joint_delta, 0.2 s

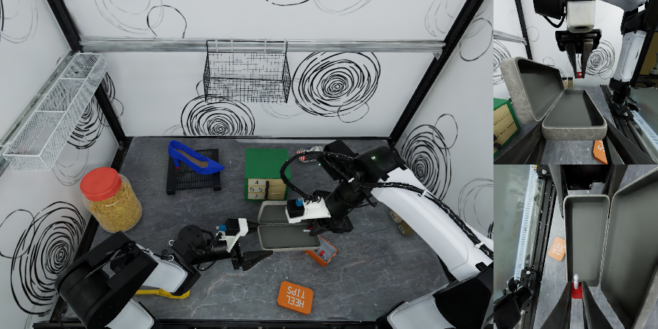R joints 29 87 89 -86 -24 -69, 203 -109 236, -12 39 -91, 98 18 -5, 15. L joints -38 89 15 79 42 -3, 195 7 197, 16 -98 8, -99 -16 0, 69. Camera -117 58 861, 64 -1 -76, 0 -100 1

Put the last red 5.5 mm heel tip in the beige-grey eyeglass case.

R497486491527493509492 L500500500500500500459
